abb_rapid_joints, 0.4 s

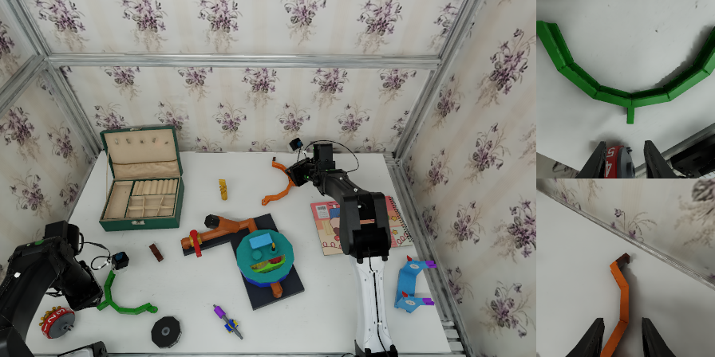R joints 6 142 108 -5 -24 -18, 626 -162 52, 66 49 -57, 59 -81 0, 34. L joints 18 70 45 -63 -2 66, 172 365 70, 3 4 -100, -75 -66 -5, 33. Camera -113 -62 867, 65 -1 -76, 0 -100 2
T_ROB_R: MoveAbsJ [5.7,142.2,107.5,-5.2,-24.0,-18.3], vmax, fine, tool0;
T_ROB_R: g_MoveTo 33.8;
T_ROB_L: MoveAbsJ [17.8,69.8,44.5,-62.9,-1.5,66.4], vmax, fine, tool0;
T_ROB_L: g_MoveTo 33.4;

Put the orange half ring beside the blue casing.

T_ROB_R: g_MoveTo 33.5;
T_ROB_L: MoveAbsJ [18.6,71.0,44.4,-63.5,-0.2,68.5], vmax, fine, tool0;
T_ROB_L: g_MoveTo 32.8;
